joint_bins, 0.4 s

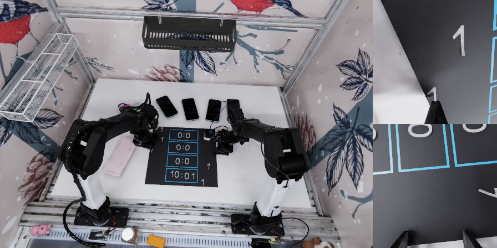R joints 12 109 62 -33 -27 -70, 331 -153 16, 4 49 -87, 100 -9 0, 63. L joints -21 107 68 -48 9 -8, 302 155 28, -2 -15 -99, -23 -96 15, 0. Camera -113 -13 872, 55 1 -83, 5 -100 2

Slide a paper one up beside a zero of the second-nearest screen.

128 129 129 128 128 128 174 128 129 129 127 128 128 0
